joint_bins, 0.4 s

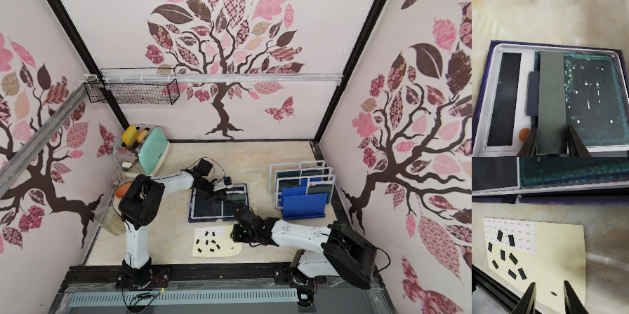R joints 55 74 29 -14 -10 56, 141 -53 42, 16 51 -85, 8 -86 -50, 28. L joints -29 119 75 -25 38 48, 332 -5 38, -5 -67 -74, -99 -3 10, 29. Camera -127 -62 892, 64 0 -77, -2 -100 -1

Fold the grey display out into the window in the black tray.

128 128 128 128 128 128 77 137 169 195 43 157 138 70
